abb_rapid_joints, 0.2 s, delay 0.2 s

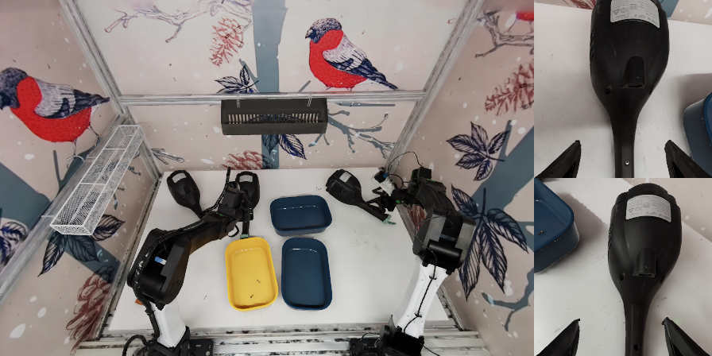R joints -23 129 107 -50 -47 -67, 504 -387 112, 47 59 -66, 78 -62 1, 72. L joints -22 105 64 -2 -8 -20, 463 146 101, 71 -13 -69, -3 -99 15, 73. Camera -93 43 896, 67 0 -74, -1 -100 0
T_ROB_R: MoveAbsJ [-22.6,129.0,107.2,-50.2,-47.3,-67.4], vmax, fine, tool0;
T_ROB_R: g_MoveTo 72.4;
T_ROB_L: MoveAbsJ [-22.1,104.8,63.9,-2.2,-8.2,-20.0], vmax, fine, tool0;
T_ROB_L: g_MoveTo 72.6;

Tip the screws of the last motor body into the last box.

T_ROB_R: g_MoveTo 72.6;
T_ROB_L: MoveAbsJ [-22.3,104.4,63.9,0.8,-7.8,-19.2], vmax, fine, tool0;
T_ROB_L: g_MoveTo 72.7;
